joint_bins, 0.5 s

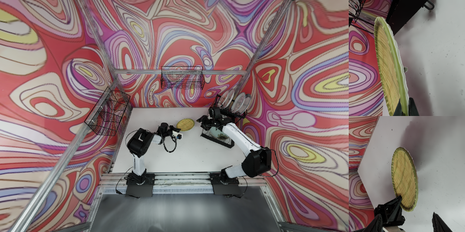R joints 18 84 72 -39 -15 64, 364 -147 214, 51 42 -75, -47 -60 -65, 60. L joints -27 110 45 43 33 77, 376 12 96, 45 -83 -32, -52 5 -85, 5. Camera -120 63 892, 64 -1 -77, 0 -100 0

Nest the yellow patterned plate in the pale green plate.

129 131 123 134 125 131 165 128 128 129 127 128 128 0
